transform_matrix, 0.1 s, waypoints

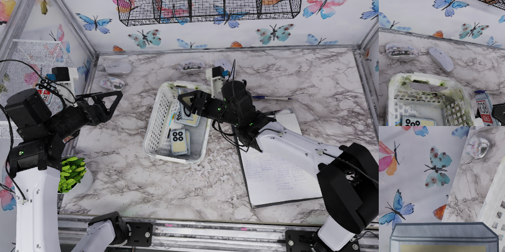R 375 89 220, 44 86 -25, 29 -41 -86, 57. L 322 279 333, 79 -51 -35, -29 -81 51, 85. Camera 0 -5 854, 41 12 -90, 5 -99 -11
right matrix: 0.847 0.294 0.444 0.375 -0.309 -0.407 0.859 0.089 0.433 -0.865 -0.254 0.220; gripper: 0.057
left matrix: 0.546 -0.291 0.786 0.322 0.300 -0.808 -0.507 0.279 0.782 0.512 -0.354 0.333; gripper: 0.085

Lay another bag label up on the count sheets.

right matrix: 0.832 0.461 0.308 0.378 -0.349 0.003 0.937 0.086 0.431 -0.888 0.164 0.305; gripper: 0.046
left matrix: 0.503 -0.467 0.727 0.314 0.478 -0.551 -0.684 0.228 0.720 0.692 -0.053 0.349; gripper: 0.086
